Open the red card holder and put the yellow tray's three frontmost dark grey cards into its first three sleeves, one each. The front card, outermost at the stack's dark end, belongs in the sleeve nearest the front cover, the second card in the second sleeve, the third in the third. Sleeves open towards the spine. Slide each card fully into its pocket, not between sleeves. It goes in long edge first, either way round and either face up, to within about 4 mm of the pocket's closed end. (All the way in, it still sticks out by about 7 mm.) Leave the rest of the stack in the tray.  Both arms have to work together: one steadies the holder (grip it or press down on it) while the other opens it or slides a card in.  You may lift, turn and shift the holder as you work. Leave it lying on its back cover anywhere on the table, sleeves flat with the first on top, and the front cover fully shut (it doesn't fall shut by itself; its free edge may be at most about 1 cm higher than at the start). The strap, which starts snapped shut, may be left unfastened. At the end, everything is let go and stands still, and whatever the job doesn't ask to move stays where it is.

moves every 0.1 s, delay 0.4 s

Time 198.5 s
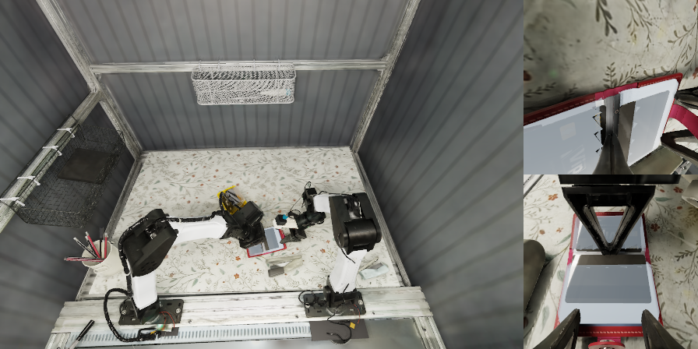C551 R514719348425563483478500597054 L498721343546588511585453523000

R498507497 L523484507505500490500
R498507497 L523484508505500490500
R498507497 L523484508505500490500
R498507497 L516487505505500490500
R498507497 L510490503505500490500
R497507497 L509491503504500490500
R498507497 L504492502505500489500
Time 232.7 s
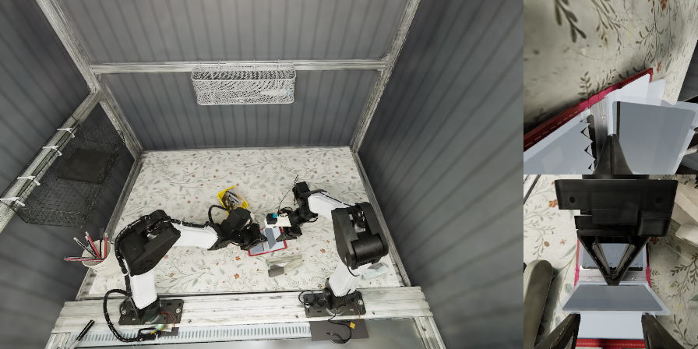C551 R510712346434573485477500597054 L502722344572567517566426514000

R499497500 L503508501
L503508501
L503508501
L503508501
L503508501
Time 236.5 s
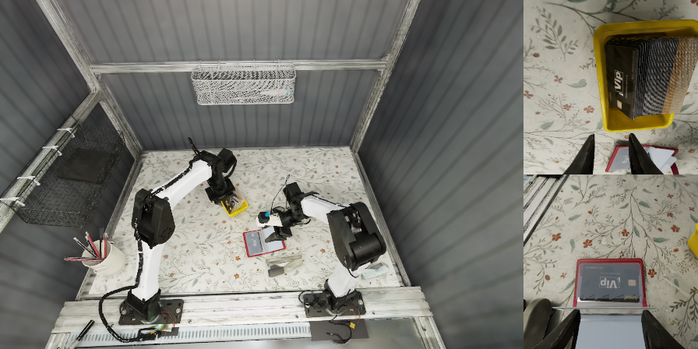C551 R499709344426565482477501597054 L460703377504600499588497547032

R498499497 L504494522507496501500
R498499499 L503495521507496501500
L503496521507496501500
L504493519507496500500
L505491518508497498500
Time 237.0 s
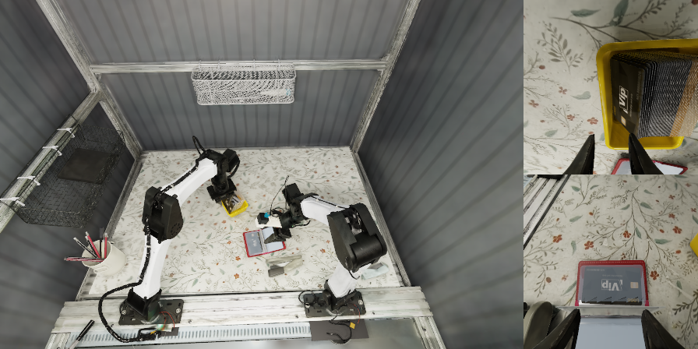C551 R499709343426565482478501597054 L459706379498600496588504548032

L505489516508497498500
L506489516508497497500
L506489516508497497500
L507489517509497497500
L506490515508498497500
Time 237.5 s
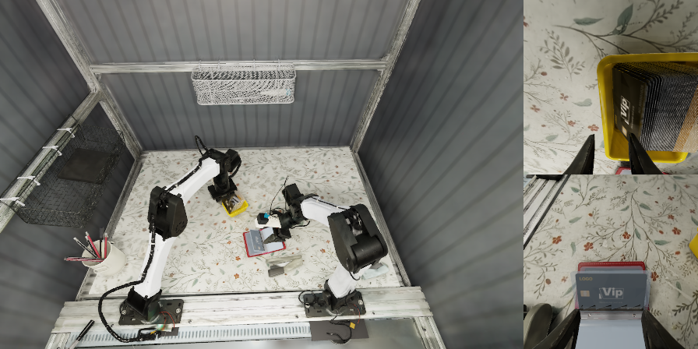C551 R498708343426565483478501598054 L458708380494600495587508548032

L505494512506498498500
L504495508504499498500
L503496506503500498500
L501499502
L501499500
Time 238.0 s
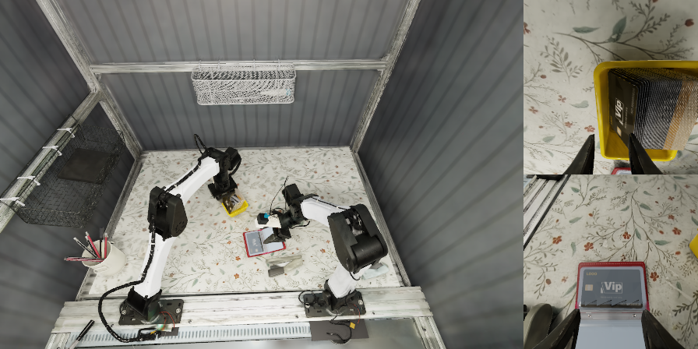C551 R498708343426564483478501598054 L459706383496600500586504551032

hold
L499499498
L499499498
L499500498
L500500498
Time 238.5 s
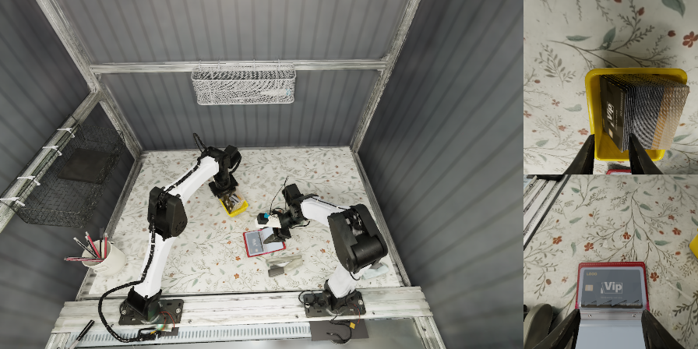C551 R498708343425564483478501598054 L459706385497600502586501551032

L500499498
L500499498
L500499498
L500499498
L500499498
L500499498
hold
L500498499
L501497500
L501497500
R510501503 L505498494
R520501505 L509498488
R522508505 L514499483
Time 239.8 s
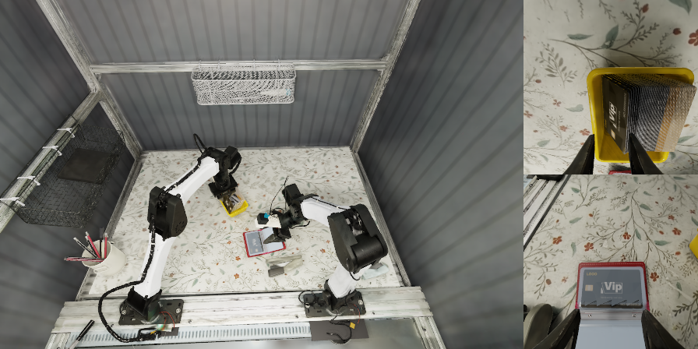C551 R498708343425564483478501598054 L459706384496600501586502551032

R521514505 L520499482
R513520501 L522500483503499499500
R509525498498498500500 L520502486503498499500
R506527497 L515504491502497499500
R503525500 L511505495502497499500
R503522503 L508506498502497499500
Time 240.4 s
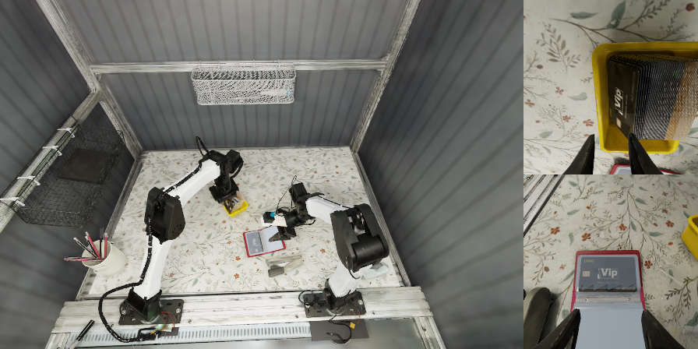C551 R504710345425564485478498598054 L462706377496600500587504549032

R505521504 L507507499502498499500
R507517504 L506506501503499499500
R509514503 L506505502503499498500
R512510503 L505504503503499499500
R514508502 L505502503502499499500
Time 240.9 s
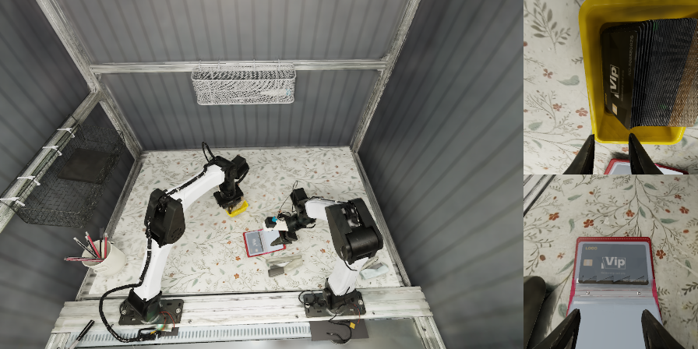C551 R505717344425564483477499597054 L465709374495600500586504550032

R514507501497500499500 L505502503
R512507499496500498500 L505502502
R511508500496499498500 L504502502
R512508501497500498500 L504503502
R513509502497500498500 L504503502
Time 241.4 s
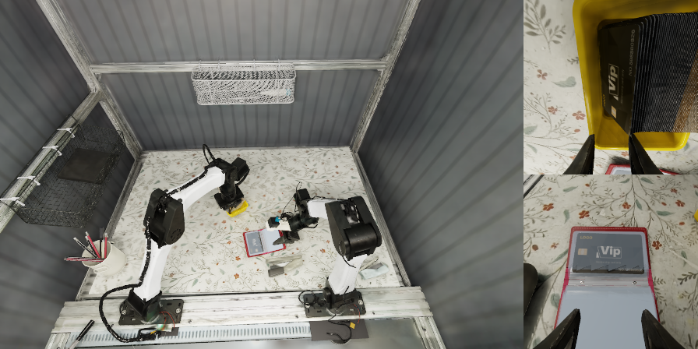C551 R509718346424563485478497597054 L465710374496600501586503550032

R512509502497500497500 L504503501
R509509501497500497500 L504503501
R507509501497500496500 L503503500
R506509501497500496500 L501503500
R506509501497500496500 L500503500
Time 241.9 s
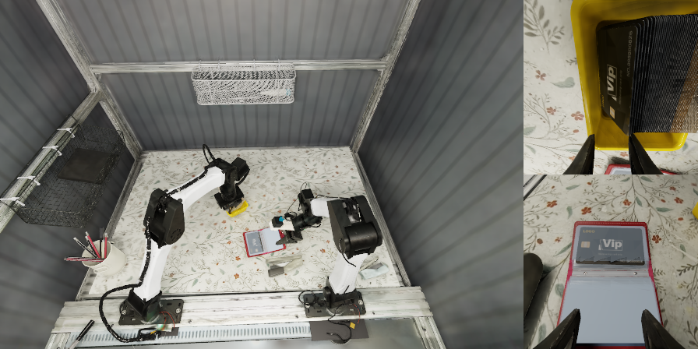C551 R511718346423562484478497597054 L466710374497600501586502551032

R506509501497500496500 L499503500
R506508500497500497500 L499503500
R506508500499500497500 L499503500
R506508500500500496500 L499503500
R505507500500500496500 L499503500
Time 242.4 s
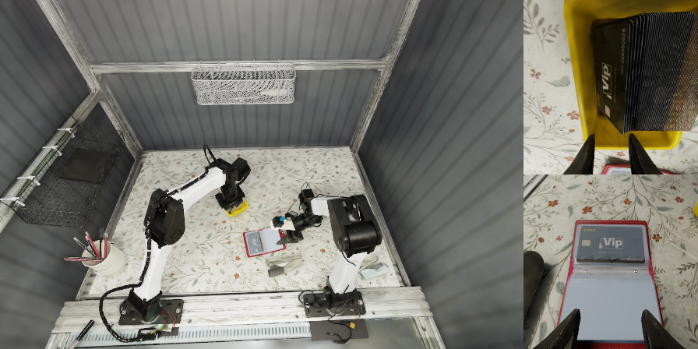C551 R511718346423562483477499597054 L467710374497600502586501551032

R505507500500500496500 L499503500
R505507500500500496500 L499502500
R504507500500500496500 L499502500
R504506500500500496500 L499502500
R504506500500500496500 L499502500
R504506500500500496500 L499502500
R504506500500500496500 L499502500
R504506500500500496500
R504506500500500496500
R504506500500500496500
R504506500500500496500
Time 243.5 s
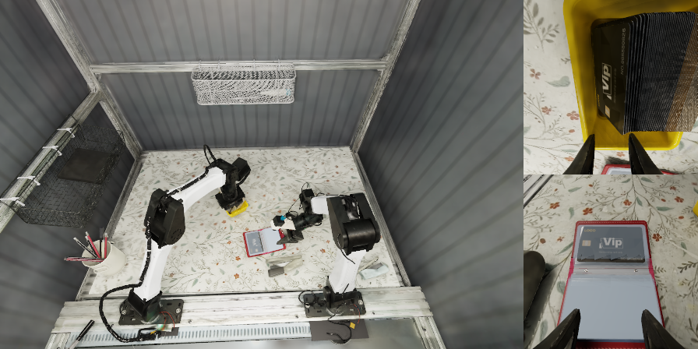C551 R511719346423561482477499597054 L467711374497600502586502551032

R504506500500500496500 L498501498
R504506500500500496500 L497502497
R504506500500500496500 L498502497
R504506500500500496500
R504506500500500496500 L500496501
R504506500500500496500 L500496501
R504506500500500496500 L500496501
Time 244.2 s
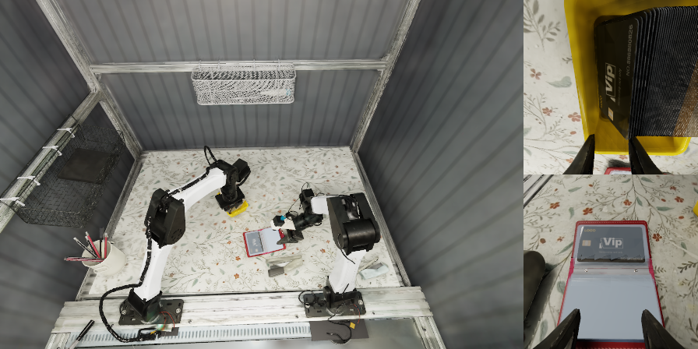C551 R511719346423561482477499597054 L466712373496600500586503551032

R504506500500500496500 L500496500
R504506500500500496500 L500496500
R504506500500500496500 L500495500
R504506500500500496500 L500494500
R504506500500500496500 L500494500
R504506500500500496500 L500494500
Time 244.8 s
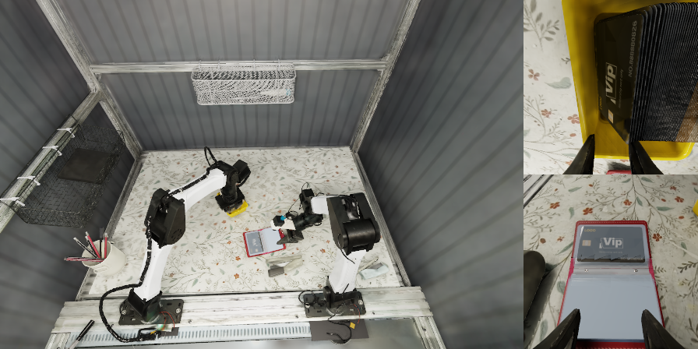C551 R511719346423561482477499597054 L466713373496600501586503551032

R504506500500500496500 L500494500
R504506500500500496500 L500497500
R504506500500500496500
R504506500500500496500
R504506500500500496500
R504506500500500496500 L500501498
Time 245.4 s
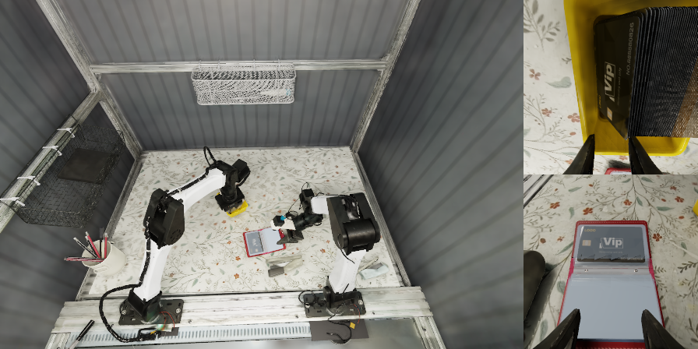C551 R511719346423561482477499597054 L466712374497600502586502551032

R504506500500500496500 L501501497
R504506500500500496500 L501501497
R504506500500500496500 L501500498
R504506500500500496500
R504506500500500496500
R504506500500500496500
R504506500500500496500
R504506500500500496500
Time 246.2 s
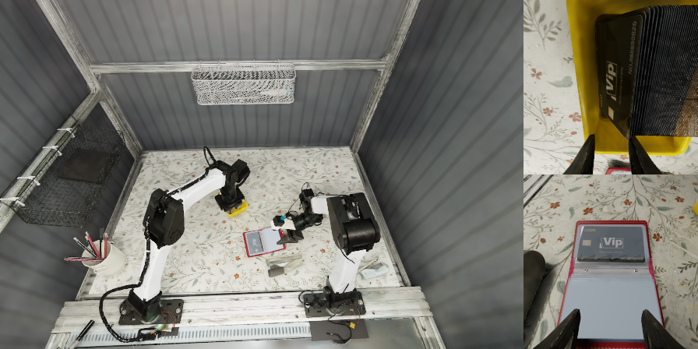C551 R511719346423561482477499597054 L466712373496600501586502551032

R504506500500500496500
R504506500500500496500
R504506500500500496500
R504506500500500496500
R504506500500501496500 L500500500501499499481
R504506500500501496500 L500500500501499500481
R504506500500500496500 L500500501501500500489
R504506500500500496500 L502500503
R504506500500500496500 L502501503
R504506500500500496500 L502501503
R504506500500501496500 L501501502
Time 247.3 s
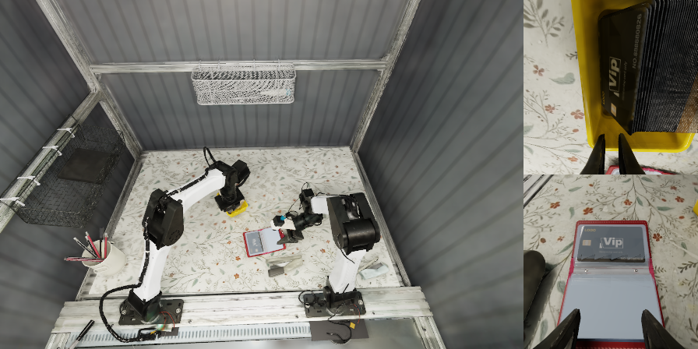C551 R511719346423561482477499597054 L466711372496600501586503551013

R504506500500501496500 L501501502
R504506500500500496500
R504506500500500496500
R504506500500501496500
R504506500500501496500
R504506500500500496500
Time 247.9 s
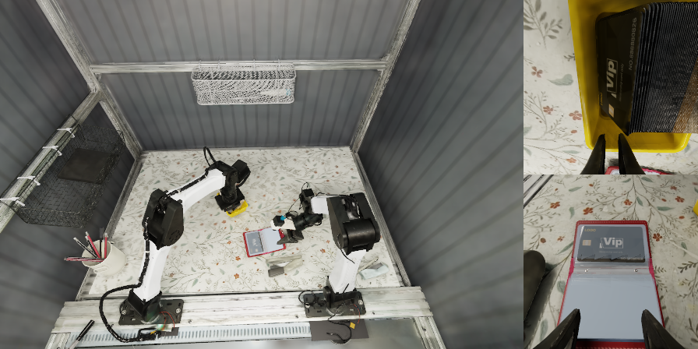C551 R511719346423561482477499597054 L466711373496600502586502551013

R504506500500500496500
R504506500500501496500
R504506500500501496500
R504506500500500496500 L500501499499500500519
R504506500500500496500 L500501499499500500519
R504506500500501496500 L501501499499500500511
R504506500500501496500
R504506500500501496500
R504506500500500496500 L501502500
R504506500500500496500 L501502500
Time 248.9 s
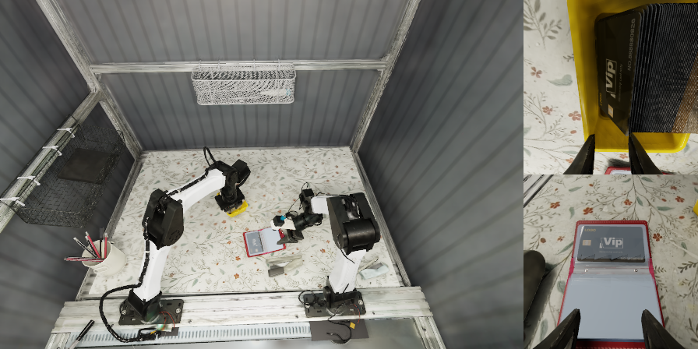C551 R511719346423561482477499597054 L466711373497600503586502551032

R504506500500501496500 L501502499
R504506500500501496500 L500503498
R504506500500501496500 L500504498
R504506500500501496500 L500504498
R504506500500501496500 L500504499
R504506500500501496500 L501503499
R504506500500501496500 L501502499
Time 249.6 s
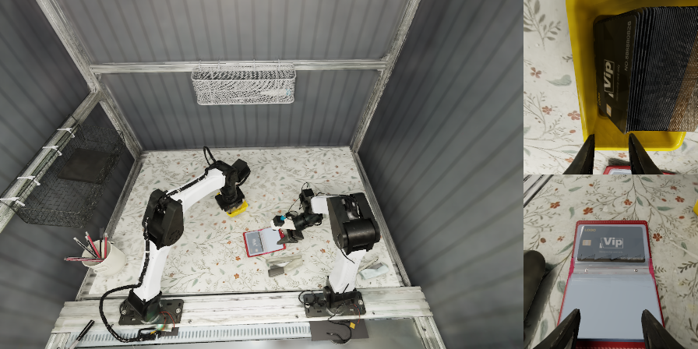C551 R511719346423561482477499597054 L466711373497600503586501551032

R504506500500500496500
R504506500500500496500
R504506500500501496500
R504506500500501496500
R504506500500500496500 L500499501
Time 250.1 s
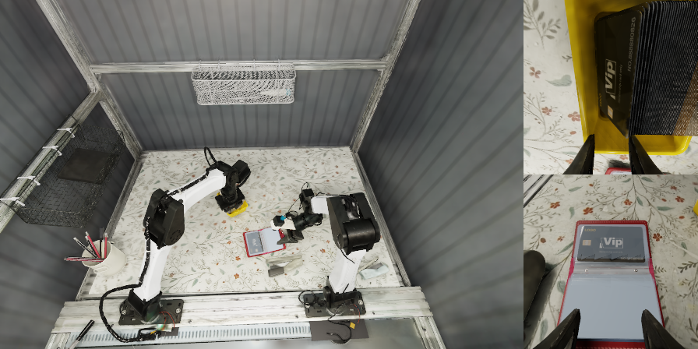C551 R511719346423561482477499597054 L466712373496600502586502551032

R504506500500500496500 L499499502
R504506500500501496500 L498500503
R504506500500501496500 L497500504
R504506500500501496500 L497502503
R504506500500501496500 L498502502
R504506500500501496500 L498502500
R504506500500501496500 L498501500
R504506500500500496500 L498501501
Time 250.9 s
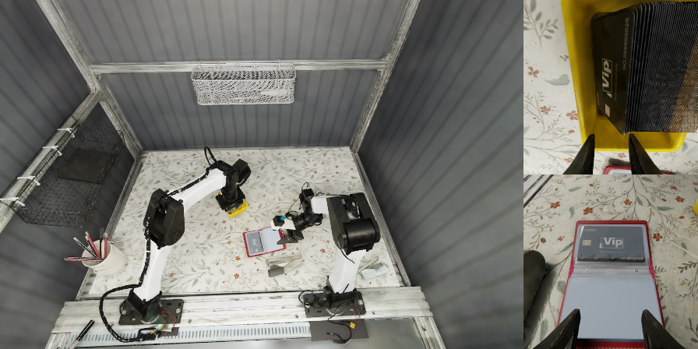C551 R511719346423561482477499597054 L467711373497600502586502551032

R504506500500500496500 L498501501
R504506500500501496500 L498501501
R504506500500501496500 L498501501
R504506500500501496500
R504506500500500496500
R504506500500501496500
R504506500500501496500
R504506500500501496500
R504506500500501496500
R504506500500500496500 L500500499500500500481
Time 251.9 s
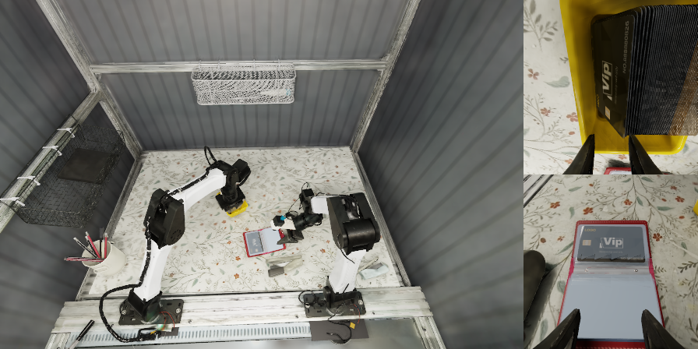C551 R511719346423561482477499597054 L466712374497600502586502551032

R504506500500501496500 L500500499500500500481
R504506500500501496500 L499500499500500500489
R504506500500501496500
R504506500500501496500
R504506500500500496500
R504506500500501496500
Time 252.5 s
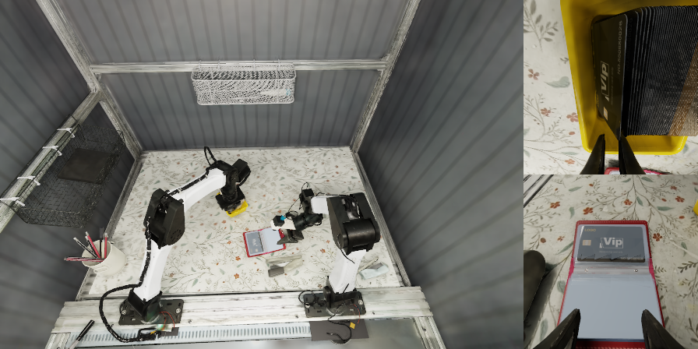C551 R511719346423561482477499597054 L466712374497600502586502551013

R504506500500501496500
R504506500500501496500
R504506500500500496500
R504506500500501496500
R504506500500501496500
R504506500500501496500 L500498501
R504506500500501496500 L500498501
